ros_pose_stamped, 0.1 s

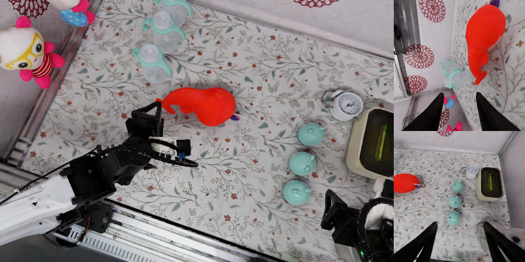R 236 -303 233, 69 6 -72, 10 -100 0, 82. L 303 151 159, 90 -7 -43, -44 -13 -89, 57. Camera 156 7 762, 22 6 -97, 31 -95 1
right_pose: {position: {x: 0.2361, y: -0.3027, z: 0.2327}, orientation: {x: -0.927, y: -0.045, z: -0.373, w: 0.016}}
right_gripper: {position: 0.0824}
left_pose: {position: {x: 0.3032, y: 0.1509, z: 0.1594}, orientation: {x: -0.623, y: 0.573, z: -0.418, w: 0.330}}
left_gripper: {position: 0.0570}

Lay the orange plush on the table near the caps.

finished: true
